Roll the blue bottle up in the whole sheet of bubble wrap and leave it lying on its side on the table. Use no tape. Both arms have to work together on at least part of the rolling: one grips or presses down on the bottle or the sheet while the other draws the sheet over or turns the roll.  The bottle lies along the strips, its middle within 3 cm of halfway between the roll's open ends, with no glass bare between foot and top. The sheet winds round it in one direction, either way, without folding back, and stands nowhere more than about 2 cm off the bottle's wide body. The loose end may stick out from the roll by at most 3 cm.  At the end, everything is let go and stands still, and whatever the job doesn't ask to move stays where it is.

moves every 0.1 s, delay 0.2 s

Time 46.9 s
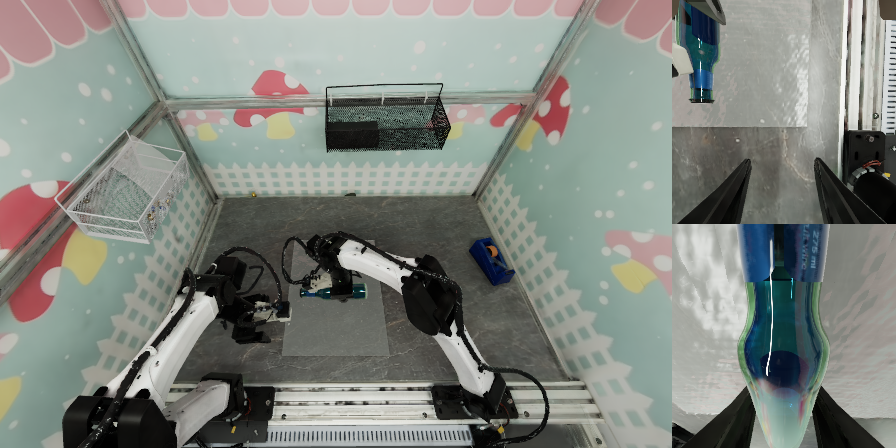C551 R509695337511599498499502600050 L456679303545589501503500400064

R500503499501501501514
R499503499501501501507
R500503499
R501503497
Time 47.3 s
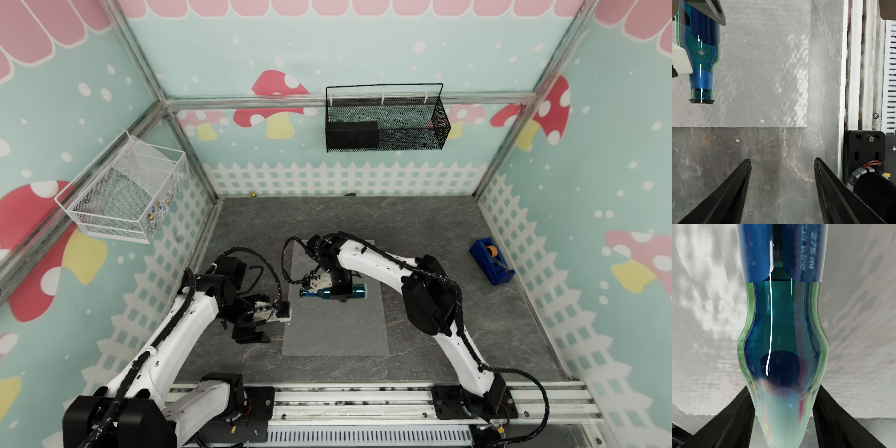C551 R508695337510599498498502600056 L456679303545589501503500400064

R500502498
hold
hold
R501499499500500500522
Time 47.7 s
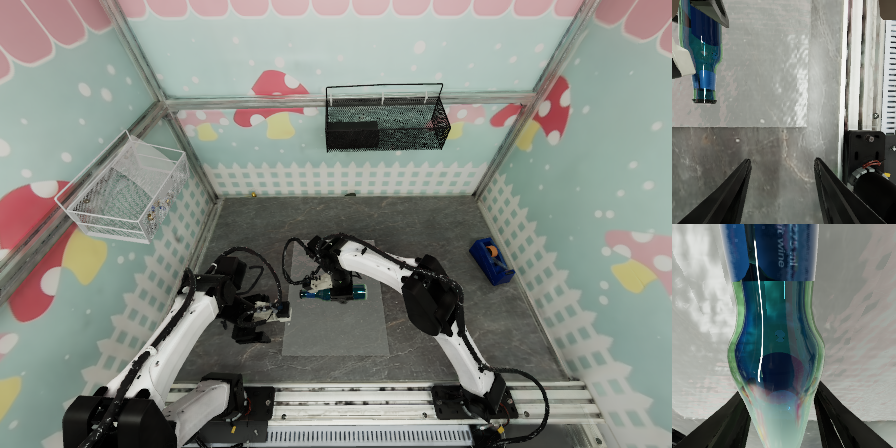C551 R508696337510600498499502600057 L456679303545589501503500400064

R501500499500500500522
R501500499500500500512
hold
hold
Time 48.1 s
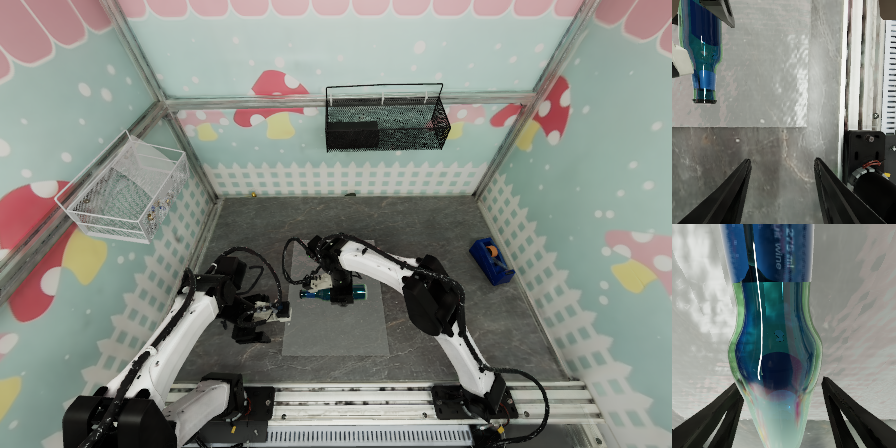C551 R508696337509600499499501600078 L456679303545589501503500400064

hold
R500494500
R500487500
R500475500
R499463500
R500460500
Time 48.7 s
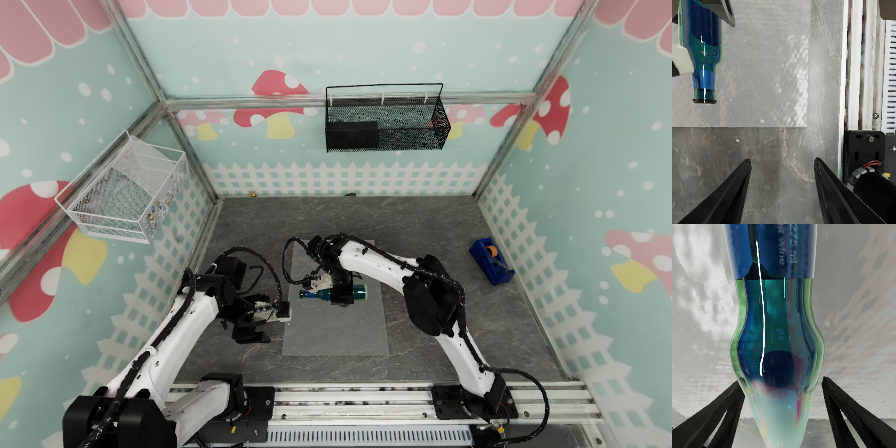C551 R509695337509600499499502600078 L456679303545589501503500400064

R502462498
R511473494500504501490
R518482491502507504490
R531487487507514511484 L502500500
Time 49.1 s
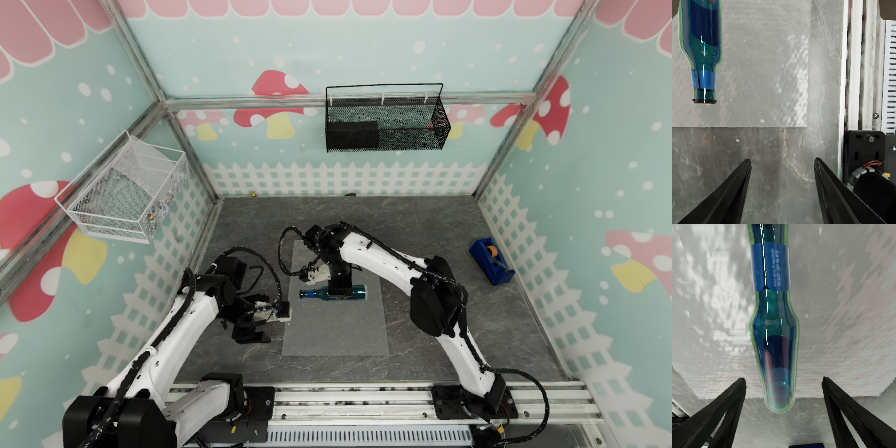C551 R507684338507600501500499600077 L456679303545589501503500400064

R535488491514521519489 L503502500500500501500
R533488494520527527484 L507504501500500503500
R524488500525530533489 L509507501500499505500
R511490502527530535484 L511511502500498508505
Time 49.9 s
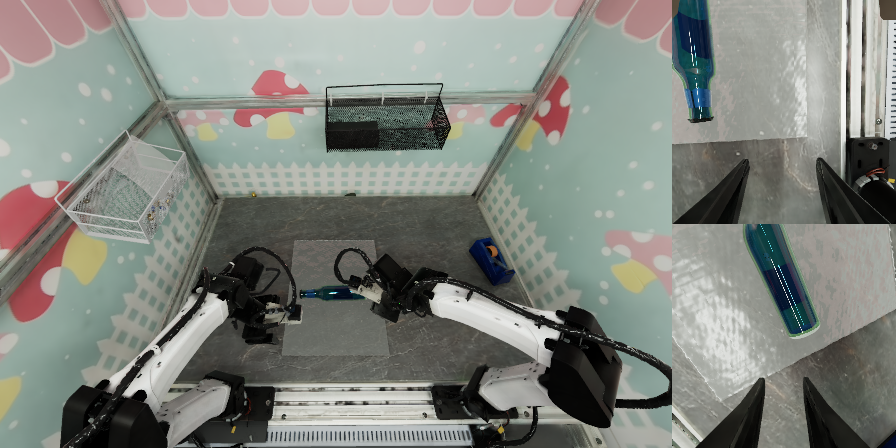C551 R534680322479593530544482588036 L463681302540591499498500400069

R481494493523526530492 L513521508502493516500
R483496489523528531488 L514521509502493516500
R484495487523530532492 L514520511503493516500
R483495486522532534489 L508512513504492512500
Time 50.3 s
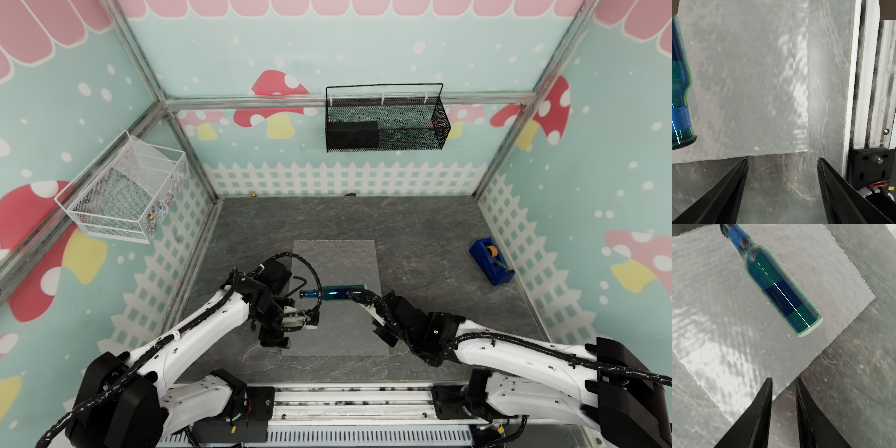C551 R532684313467579552563478574021 L469687301528596496496497400071

R483496484522534535493 L504503515506493507500
R483501480521536535489 L499497514506493503500
R484504476521537536493 L498497511505495502500
R490495488517529531500 L498498509504496502500
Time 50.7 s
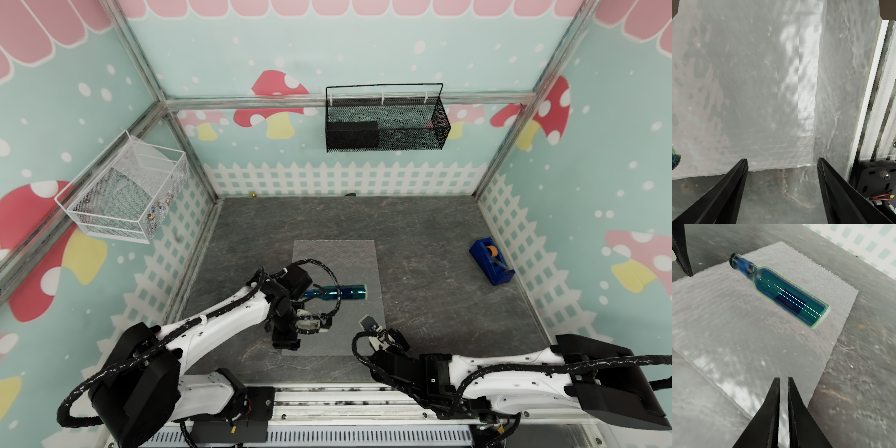C551 R528689302464560572581481556004 L472691302518598496498496400071

R493485500513521526500 L498498508504497502500
R502482509509515518500 L498498507504498502500
R502488508507509510500 L499498505503499501500
R500492505505506505500 L500498503
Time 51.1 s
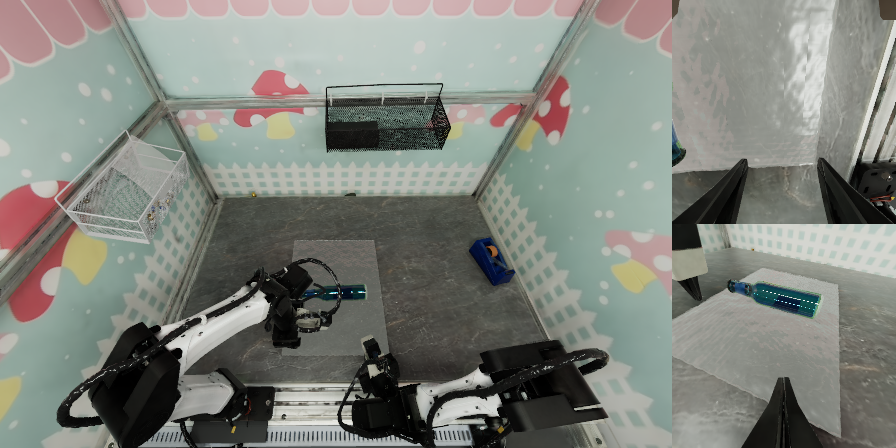C551 R524692296470542585594496535000 L472691303517599498501498400071

R499495504504504503500 L500498501
R499497503504502501500 L501499500
R500500502
hold
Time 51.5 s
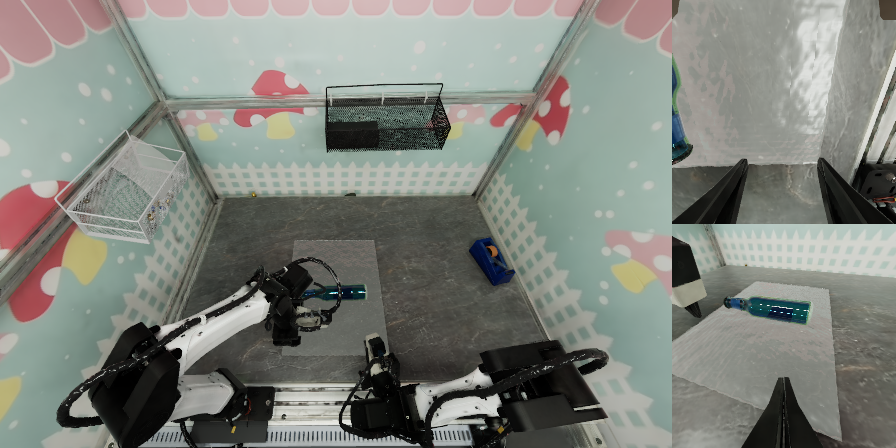C551 R524690297472537588596502529000 L472691304515599500502500400071

hold
hold
hold
hold
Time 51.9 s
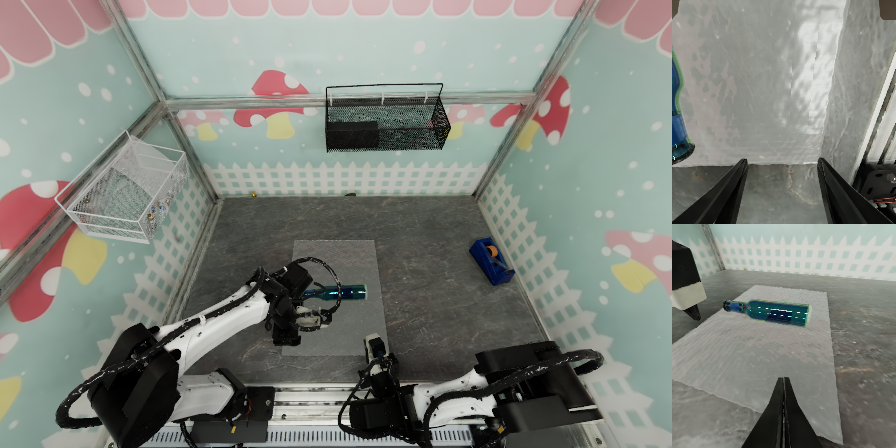C551 R524689297473535590596502528000 L472691304516599501502500400071

hold
hold
R501502500 L499508497
R501502500 L499516494
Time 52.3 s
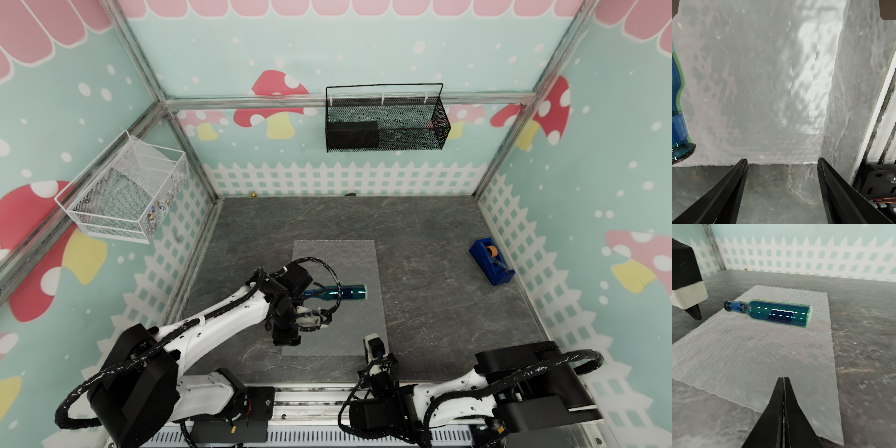C551 R523689297472535589596501529000 L472691304516599501502500400071

R501502500 L499516494
L498518493
L500517495
L500516495
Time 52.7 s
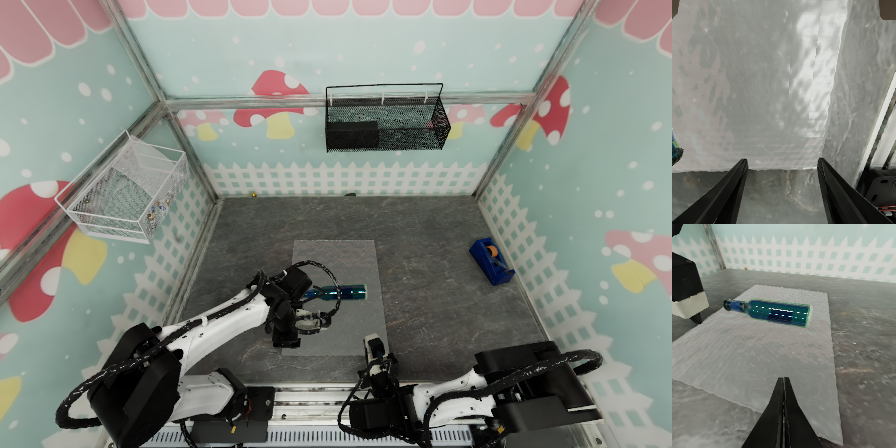C551 R524690297473535590596500529000 L471693304516599501502501400071

L499515494
L499514496
L498515495
L498516494497500501500
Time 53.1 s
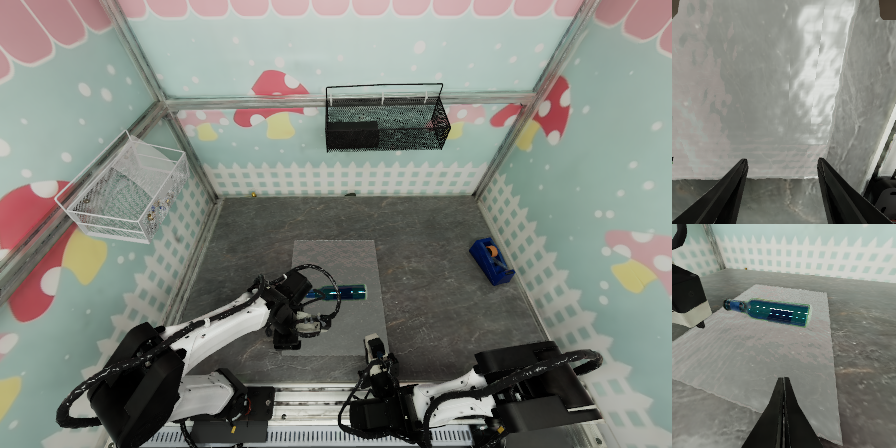C551 R524690297473535590596500529000 L472696303517599502502502400071

L497516494497500502500
L497514494497500502500
L497513494497500502500
L497513494497500501500
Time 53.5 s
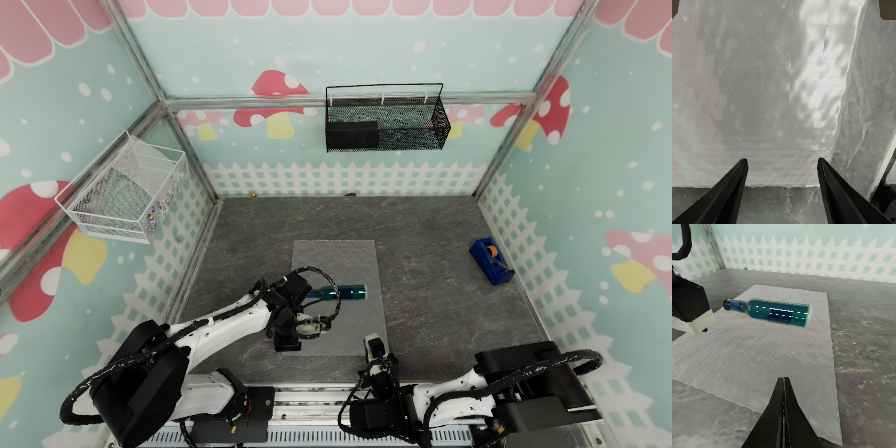C551 R524690297473535590596500529000 L471699303517598503502502400071

L497512494497500502500
L497512494497501502500
L497512494497501502500
L497512494497500502500
L497512494497500502500
L497512494497500502500
L496512494497501502500
L496512494497501502500
L497512494497501502500
L497512494497500502500
L496512494497500502500
L496512494497501502500
L496512494497501502500
L496513494497500502500
L496515494497501502500
L496515494497501502496
L496515495497501502500
L496515496497500502488
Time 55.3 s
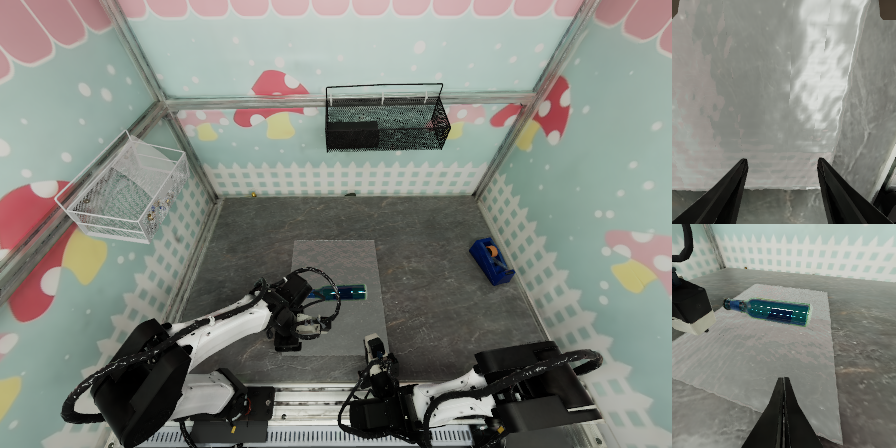C551 R524690297473536589596500529000 L472699303518598503503502400070

L496515497498501502490
L495514499498501503480
L495513501498501503484
L494512504498501504477
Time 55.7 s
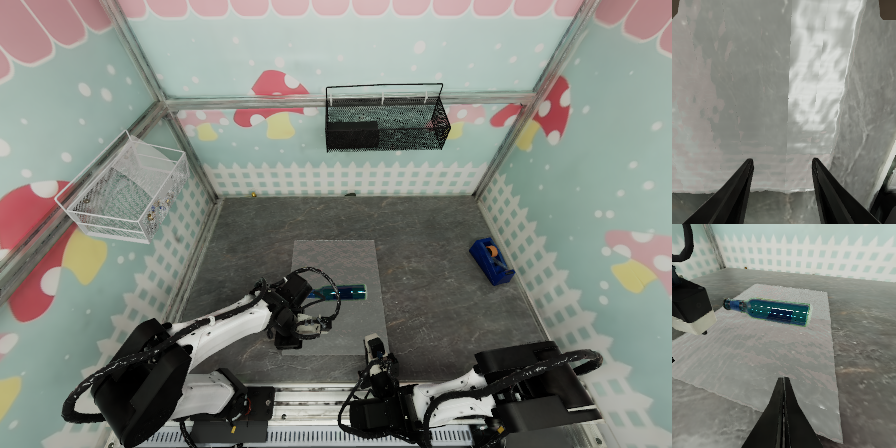C551 R524690297473536589596500529000 L472699303519598502502502400055

L494510508498501504484
L493508509498501504477
L493507507498501504485
L493507504498501504492
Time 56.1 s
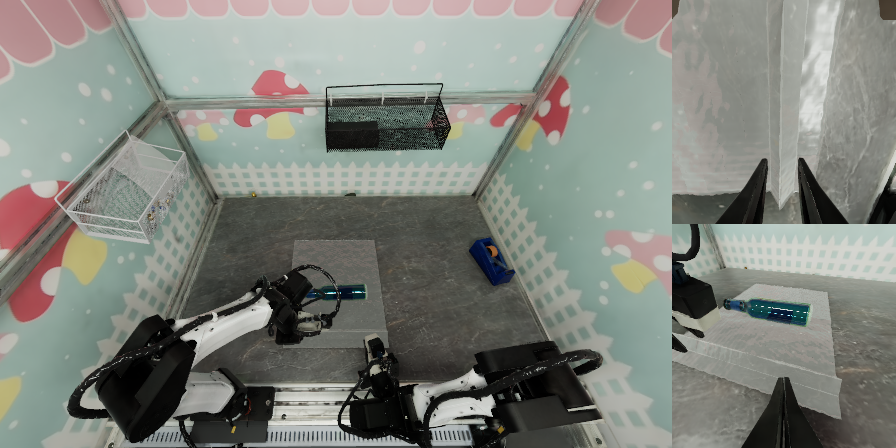C551 R524690297473536589596500529000 L473699305520598502503502400026

L493505502497502504486
L493503503497502504486
L492504501497502504495
L492503499497501504500
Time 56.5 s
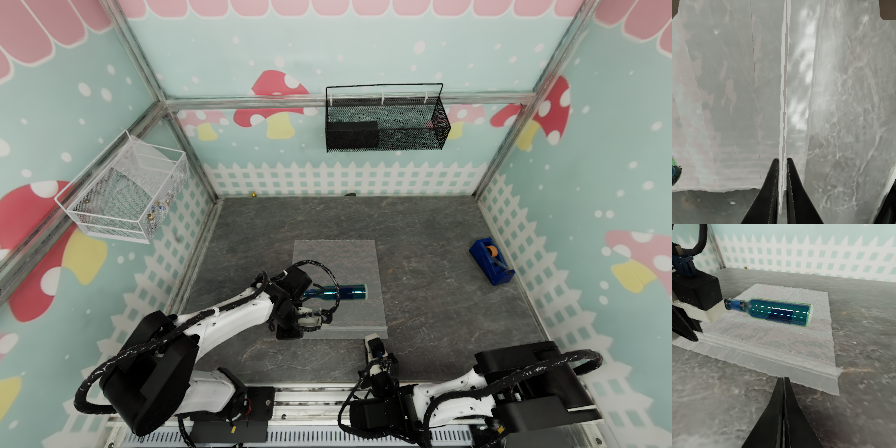C551 R524690297473536589596500529000 L473698308520598503503502400005

L493503498497501504500
L493503498497501504500
L493504498497501504497
L493504498497501504497
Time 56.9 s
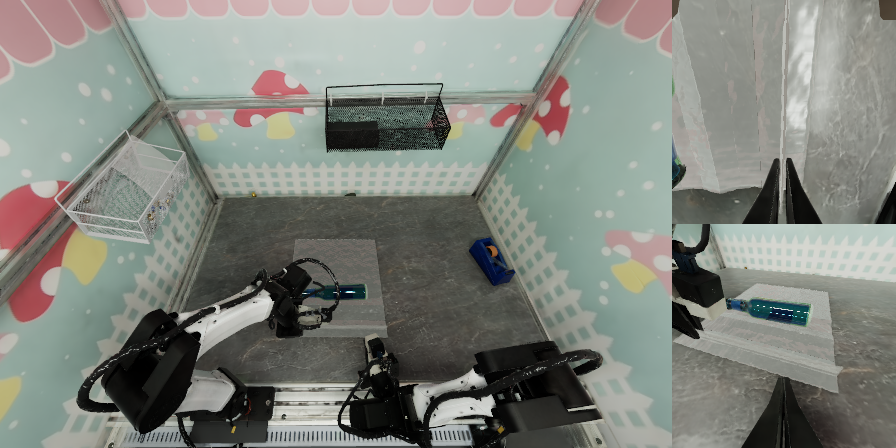C551 R524690297473536589596500529000 L473698309520598503502502400004

L493505497497501504497
L493505497497501504497
L494505497498500504497
L494505496498500503497
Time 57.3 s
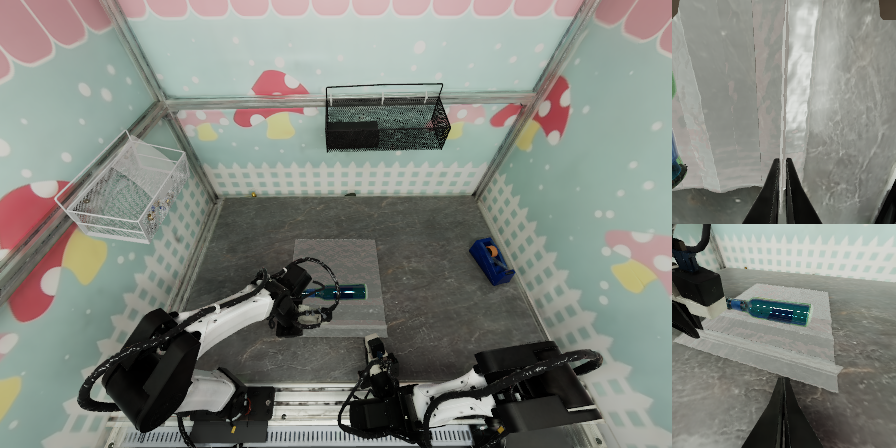C551 R524690297473536589596500529000 L473698309520598502502502400004

L495504496498500503497
L495504496498500503497
L495504496498500503497
L495504496
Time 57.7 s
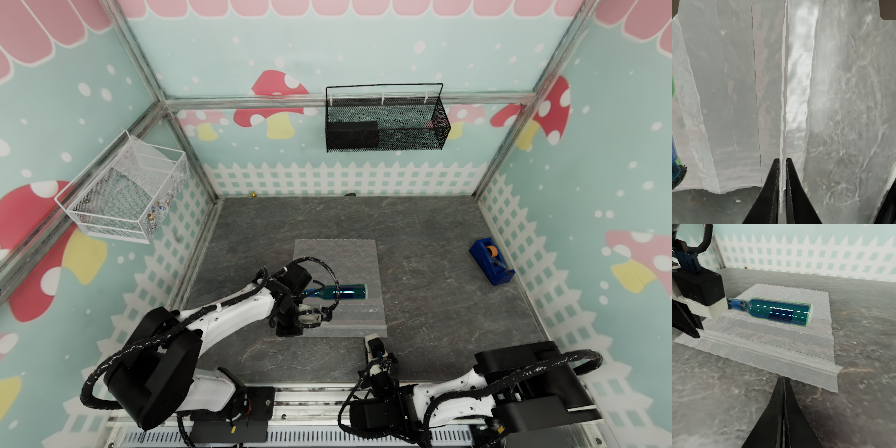C551 R524690297473536589596500529000 L473698309519598502502501400004

L495503496
L495503496
L495503496
L495502496
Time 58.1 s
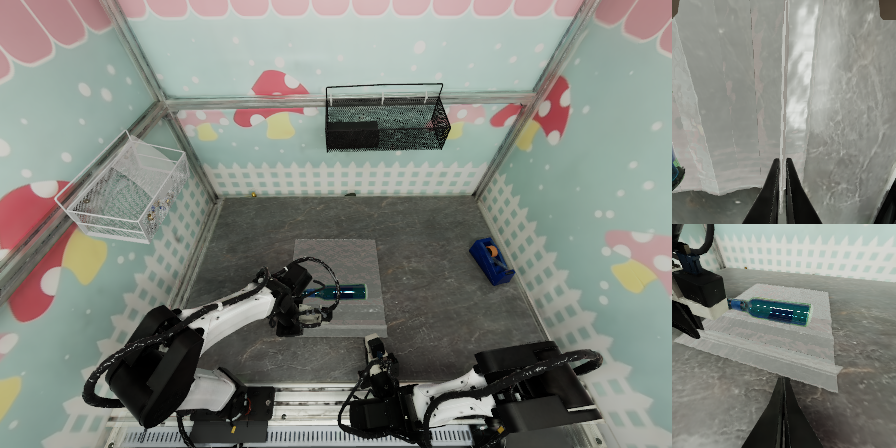C551 R524690297473536589596500529000 L473698309519598501502501400004

L496502497
L496502496
L496502496
L496502497
L497502497
L497502497
L497502497
L497502497
L497502497
L497502497
L497502497
L497502497
L497502497
R499502498499502500500 L498498499
R498504496499504500500 L499495501497500501497
R496506495498505500500 L499489505495500501497
R494505496499505501500 L500484509494500500497
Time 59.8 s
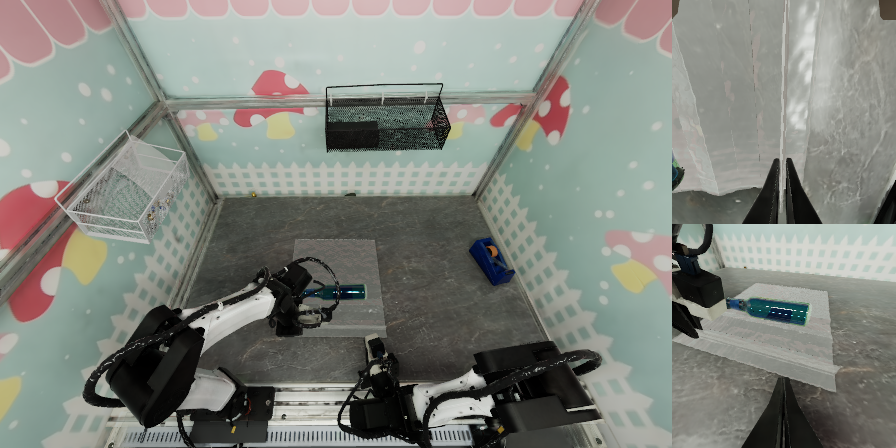C551 R524690297474536589596500528000 L472698309517598501501501400004

R495506496499503501500 L503475516490500498497
R495506496 L506467523487500496497
R492507507 L511461530483499494497
R488507517 L513461531480499492498
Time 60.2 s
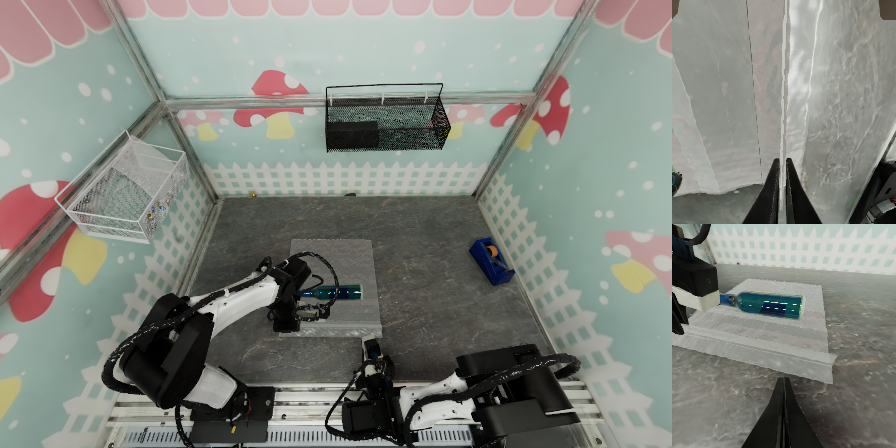C551 R522693297478538590597501523000 L469696310511599489502489401004

R485507531 L513466525478499492498
R485507540 L512469519476499492498
R482502539500497501500 L512473514476499492498
R478496534500495502500 L512476513476498492498
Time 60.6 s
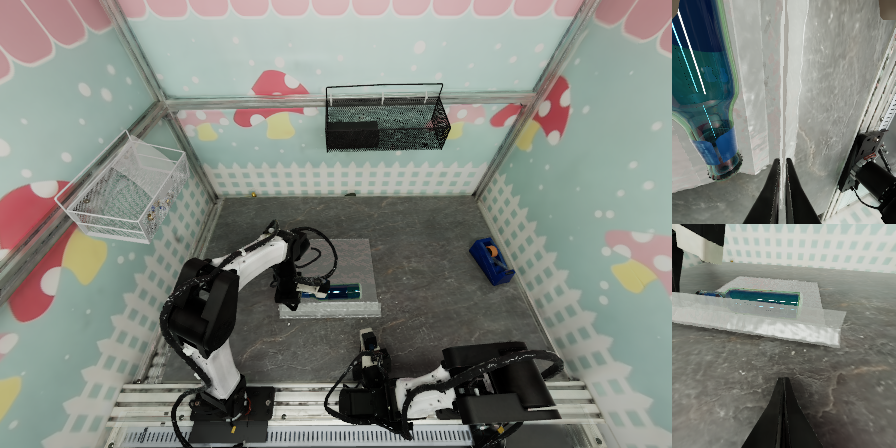C551 R522697304482538591598499520000 L469689321510594468503467406004

R477492530500494502500 L512480506484498492498
R480491529500494502500 L512482500491497492498
R482489528500494502500 L512480493495497492498
R483485527501495502500 L513480495497497493498
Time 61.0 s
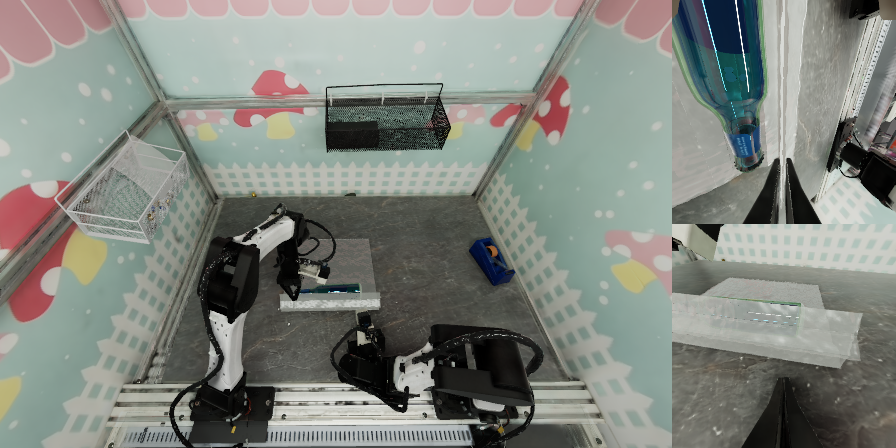C551 R520697316483539591598499519000 L468687326511585449503449414004

R482486517501495503500 L513482498499497493498
R483488509501495503500 L513482500500497493498
R485490503501496504500 L513484499499497493498
R487492502501497504500 L512486498499497493498
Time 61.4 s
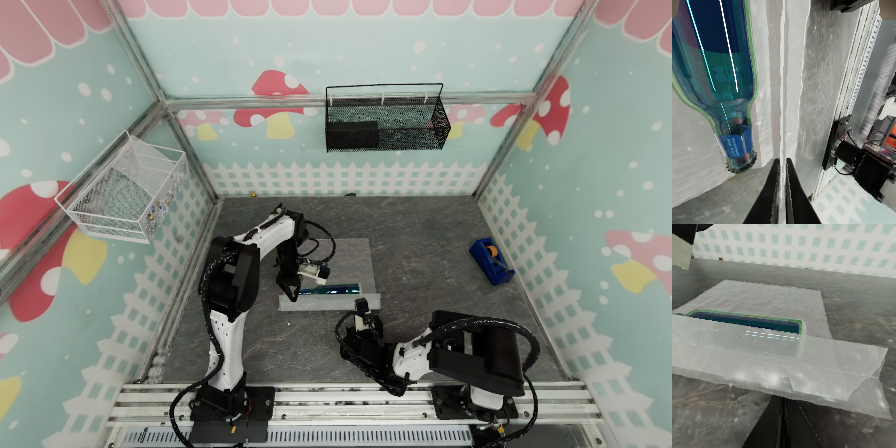C551 R519696323483539590598497520000 L468686325511584447503446416004

R488492501501497504500 L512488497499497493498
R489493501501497504500 L511490496498497493498
R491494501500498503500 L510491497499498494498
R494495501 L509492499500498494498
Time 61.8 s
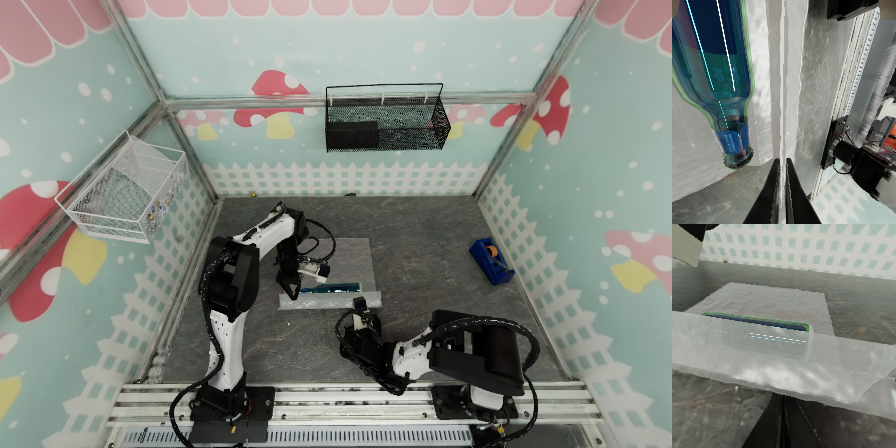C551 R518695324480539590598498522000 L469684325512584447503446416004

R497497501 L508494499500499495498
L506496500500499496498
L504499500500500497498
L502500501
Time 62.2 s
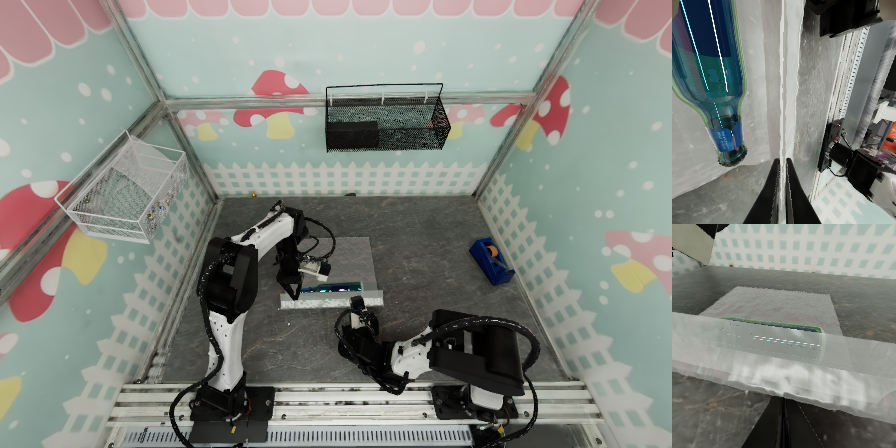C551 R515694324478538590597501524000 L470682325515583446504445416004

hold
hold
hold
L499501501
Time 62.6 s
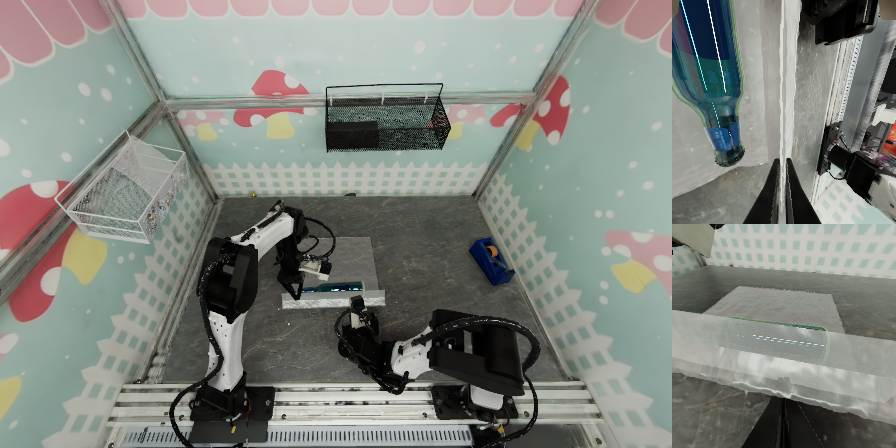C551 R515694324478538590597501524000 L471682325518582446504445417004

L498501501
L498502501
L498502501
L498502500
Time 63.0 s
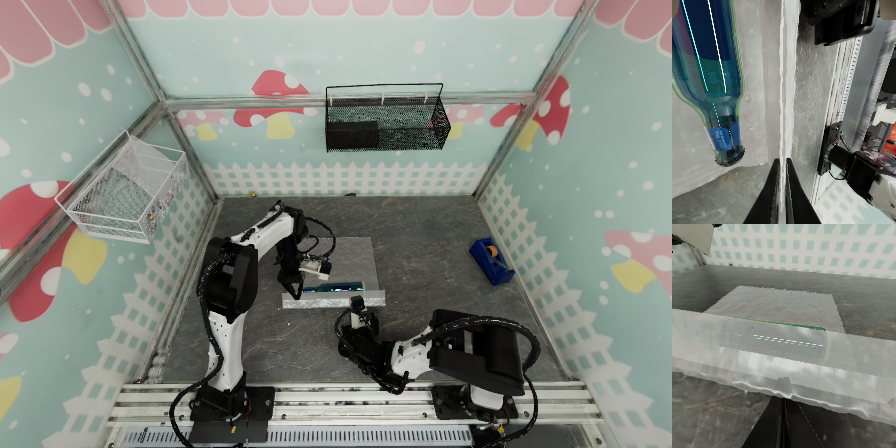C551 R516694324478539590597500524000 L472682325518582446503445417004

L499502500
L498502500
L498502501
L498501501
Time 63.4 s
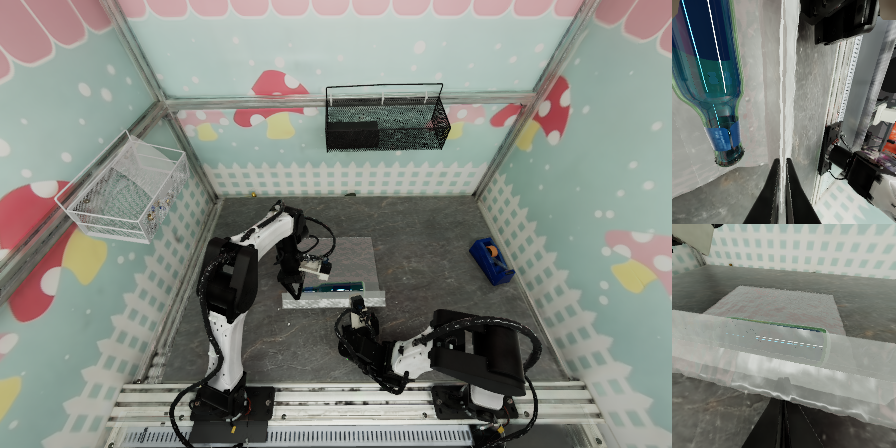C551 R516694324478539590597500524000 L472682325518582446503445417004

L499502500
L499501500
L498501501
L498501501
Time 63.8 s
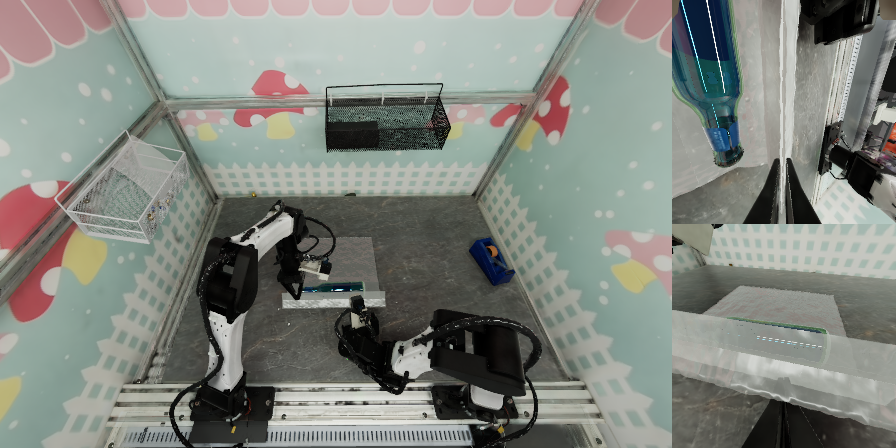C551 R516694324478539590597500524000 L472682325518582446502445417004

L499502501
L499500500501500501514
L499499500501500501512
L498497501501499501522
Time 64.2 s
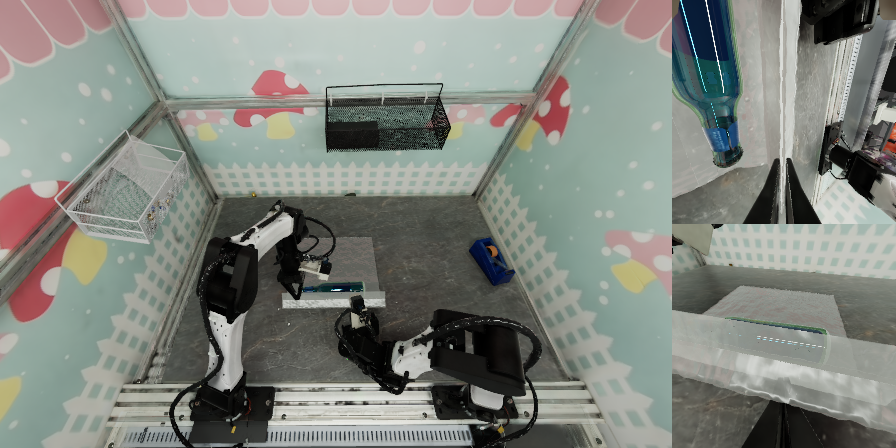C551 R516694324478539590597500524000 L472682325518582446501445416006

L497495500500498503514
L494486504507497502519
L491476507513495501512
L486469512522493498518
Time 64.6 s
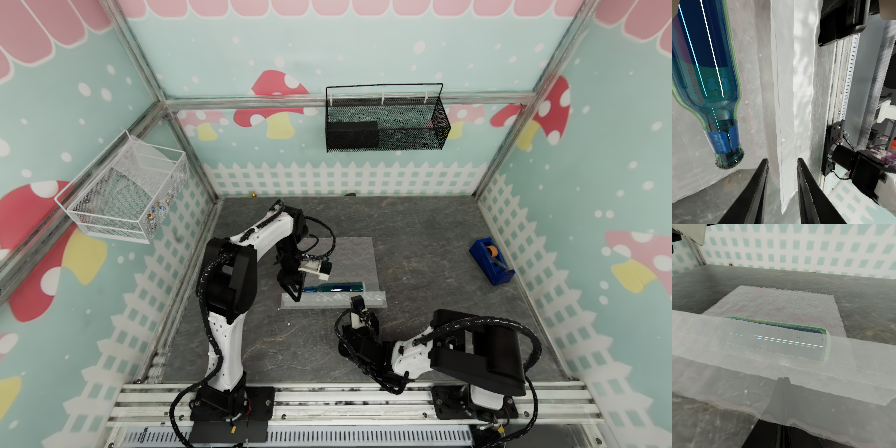C551 R516694324478539590597500524000 L472681325520582447498446416030

L481471515527492496513
R500495499 L478488520528491493518
R500490498 L479504530529492490512
R500483497 L479514536528493488517
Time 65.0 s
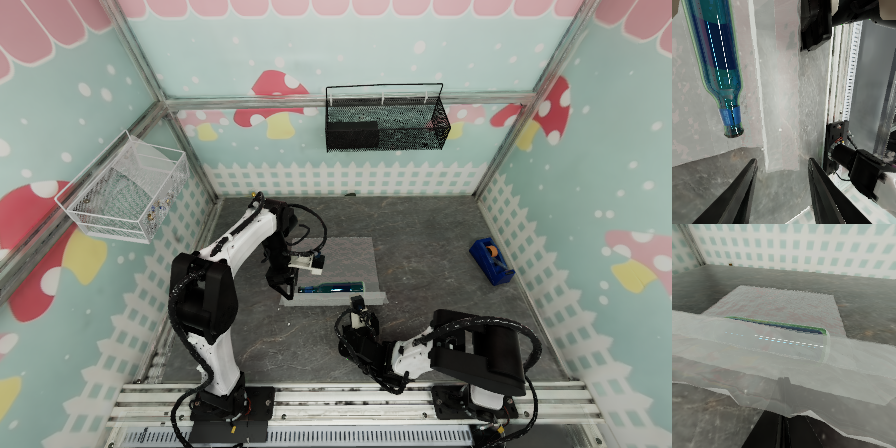C551 R516694324478539590597500524000 L468669324527589463498462407054

R500480496 L479515540529494486511
R499479500501502499500 L483511540527496488517
R498479504501504499500 L487507538525497490512
R495481510501506499500 L495506534519498494506
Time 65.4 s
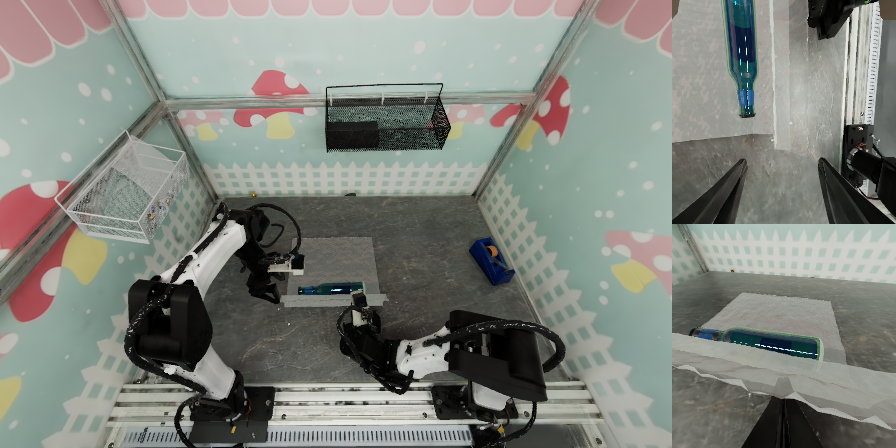C551 R516688324478538590597502523000 L460670325540590482500480402075

R494483514501507499500 L499507529514497497500
R496489520501507499500 L500507526511497499500
R499495523500506498500 L499506523509496500500
R499501528500505498500 L498506522508495501500
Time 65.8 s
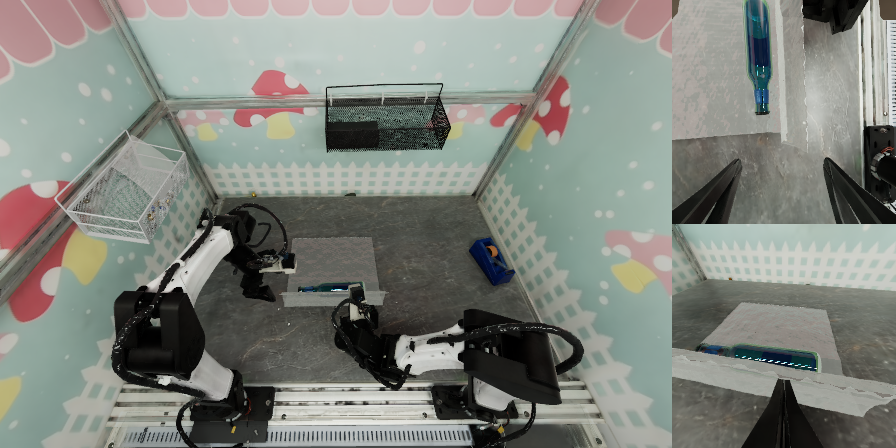C551 R514682327482536591598502519000 L458670329547588492498492400084

R497505531500503497500 L498506521507494501500
R494508532499501496500 L498505520507495501500
R490506531 L498504518506495501500
R487503524 L498503515505497501500
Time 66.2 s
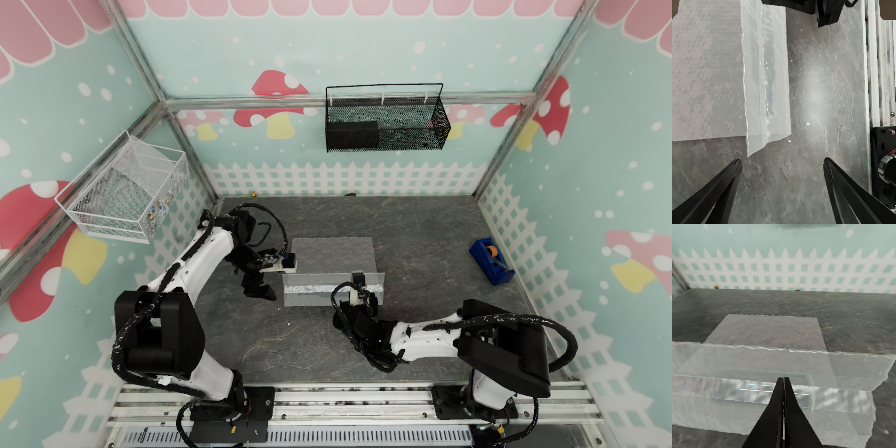C551 R516681336490535593599502510000 L458671330547588495498495400084

R486503518499497500500 L498502511504498501500
R489500503499496499514 L498502507
R492496491499497499507 L499502503
R498491478499497499507 L499502500
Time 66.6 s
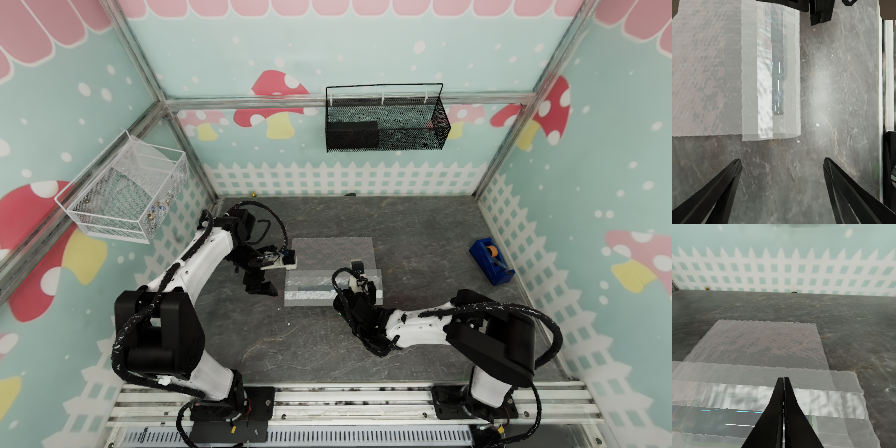C551 R516680344492536593600501508002 L458671334548588500502499400084

R505486469 L499502499
R512488463500498500507 L506502498502500500500
R518495464 L514502498505501499500
R524503464500501498507 L530502498511501497507
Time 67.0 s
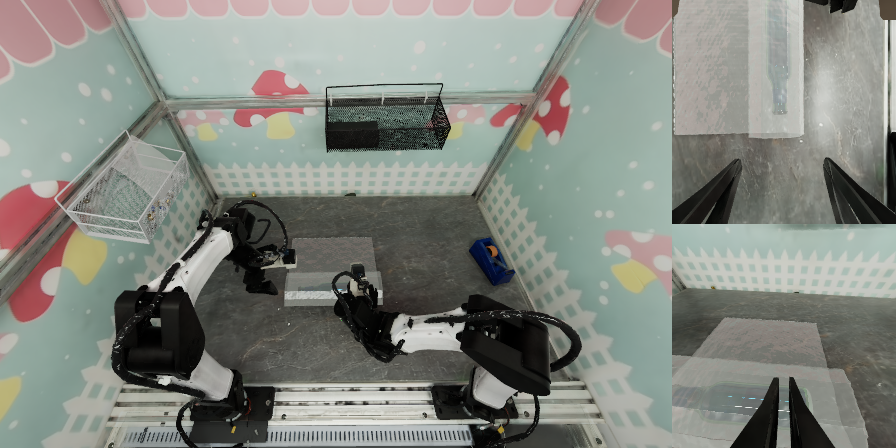C551 R517677338489536593599501511010 L458672335547588501502500400084

R528506464500502498505 L543499501517501495507
R533504462500503499508 L551498504521501494507
R536502461501503500506 L553498509523499494500
R542502459501504499508 L550500512524497496500
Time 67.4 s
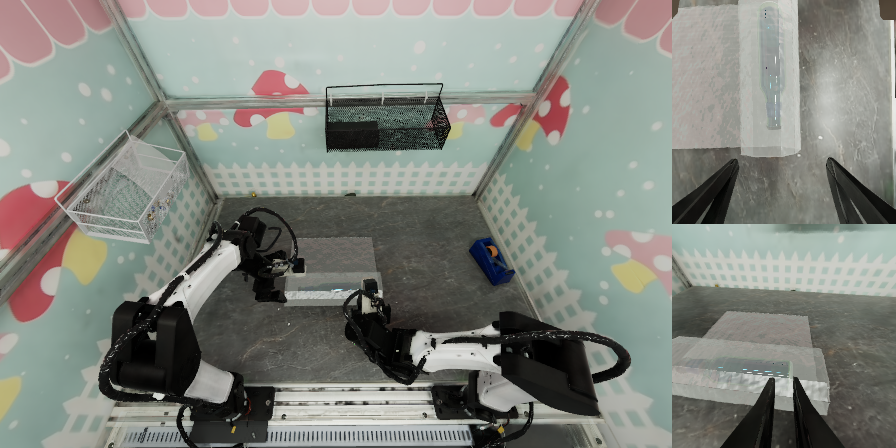C551 R524676327488536593599501513019 L466675331548587506500507400091

R547504458501504498505 L548501513524495498500
R536505472501504497500 L546503513524494500500
R525505487501504496500 L545503514525493501500
R515506497501504495500 L545505512526492503500
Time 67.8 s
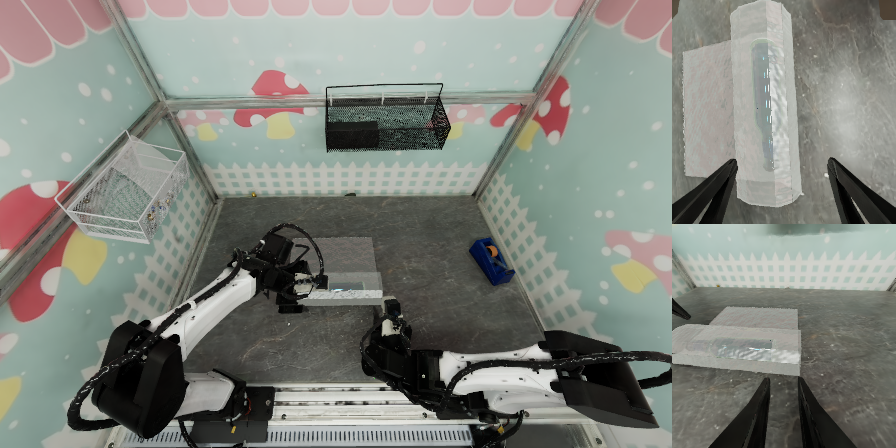C551 R535675314486535593599504513028 L482679327549585520497524403093

R509504499501503496500 L545506511528490504500
R506503499501502497500 L531499515522491501500
R504503499501501497500 L516494520516491499500
R503502499501501497500 L504491523510491497500
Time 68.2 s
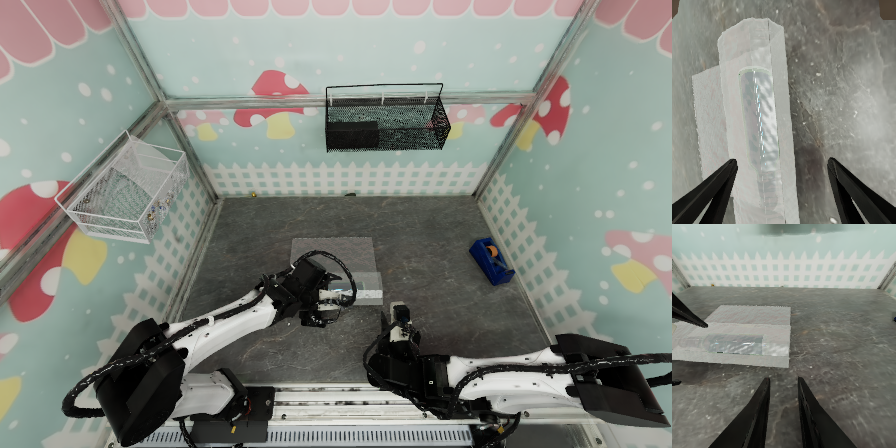C551 R539676312489535593599503510028 L496685324544582536493543410093

R501502499 L503491517507494497500
R500502499 L504494512505496498500
L504495509504498498500
R498499500 L504497507503499498500
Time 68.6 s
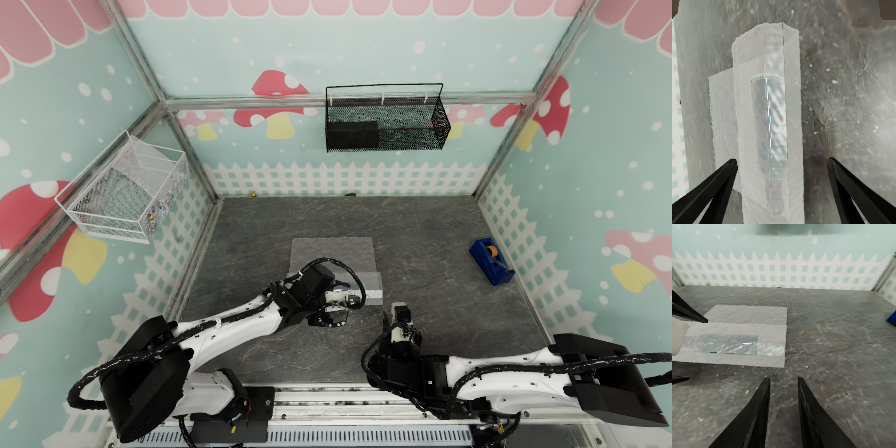C551 R540677312492535593600501509028 L497684327541579545499550413093

R498499500 L504497504
R498499500 L502498502
R498499500
R498499500
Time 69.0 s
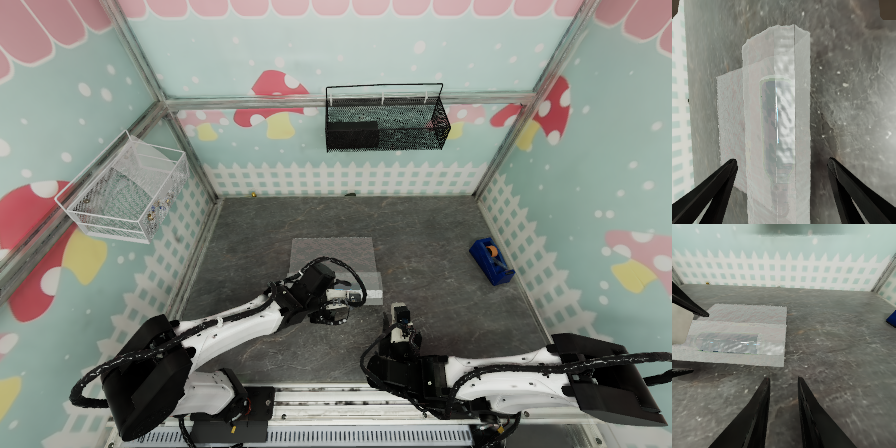C551 R540677312492535594600500509028 L498684329542577548501553415093

R498499500
R498499500
R498499500 L503508506497500500500
R498499500 L507517513493500500500
R498498500 L509521517491500500500
R499499500 L512516517492501498500
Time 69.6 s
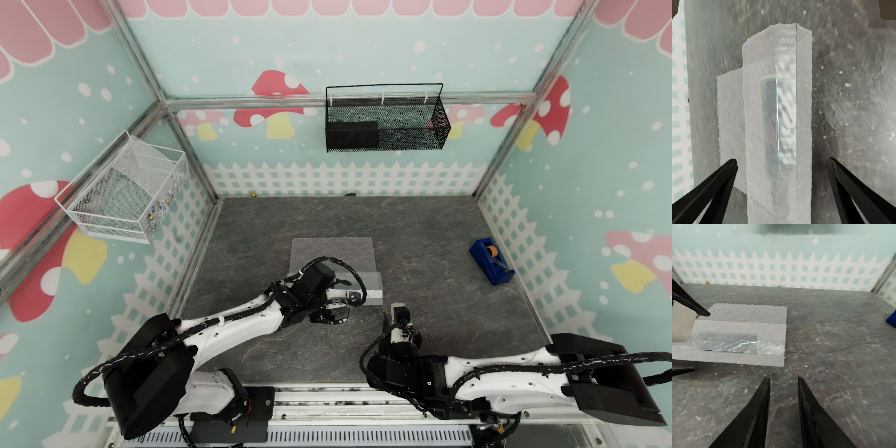C551 R540677312492535593600500509028 L498686330541578547501551414093

L512510515493502496500
L511509513493503496500
L509509510494503496500
L508507507495503497500
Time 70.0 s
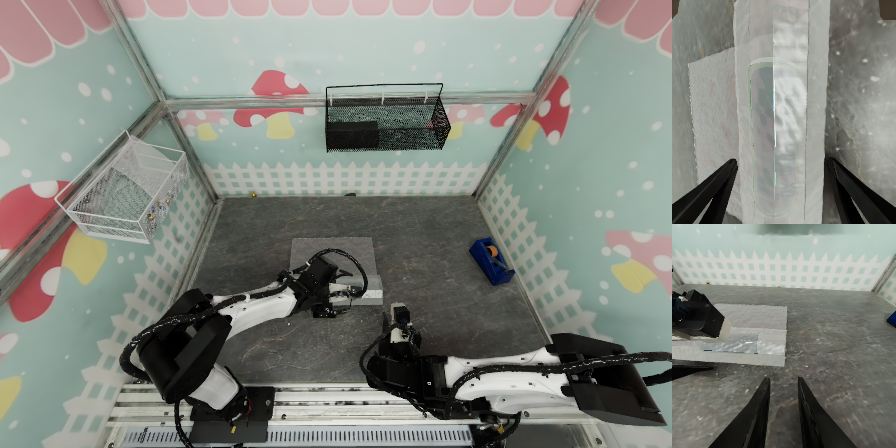C551 R540677312492534593600500509028 L499694335538583540502542409093

L507503503498504498494
L505503500500504499494
L503503498503503500490
L503502498506503500493
